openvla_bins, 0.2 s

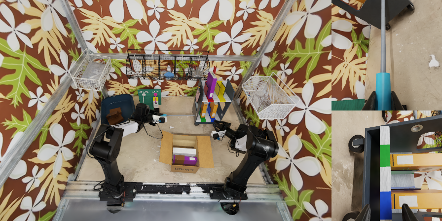R 351 92 955, -60 -50 62, 3 -79 -61, 37. L -29 35 937, 75 -13 65, 1 98 18, 17. Camera 880, 1 -63 -77

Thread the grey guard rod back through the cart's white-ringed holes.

128 128 128 128 128 128 105 128 128 128 128 128 128 0
